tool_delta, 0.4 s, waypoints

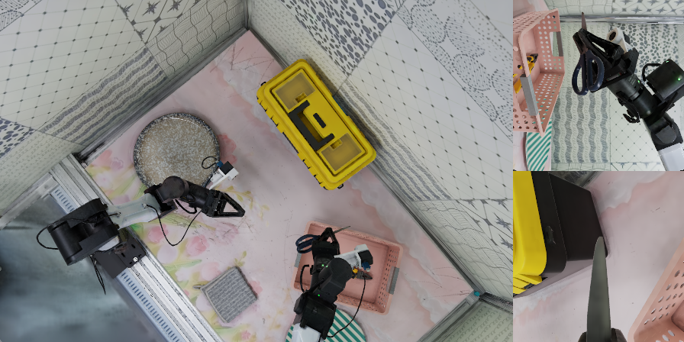R 198 1044 -89, 24 66 71, 20 68 -70, 13. L -48 1021 -32, 93 -1 -37, -1 -100 -1, 88. Camera 1210, 0 100 8, 100 0 0

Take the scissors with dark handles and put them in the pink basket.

R549578494444516486487 L498492497502500497501
